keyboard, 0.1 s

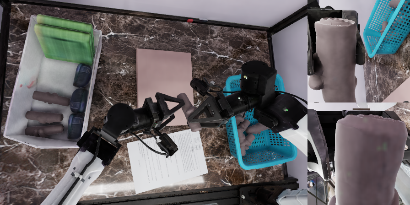R 208 455 19, -90 24 -36, 33 91 -23, 36. L 171 490 50, 96 12 25, -2 93 -37, 79. Camera 702, 22 97 14, 98 -22 0

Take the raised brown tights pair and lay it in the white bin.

R> r2 x36 L> d4 w1
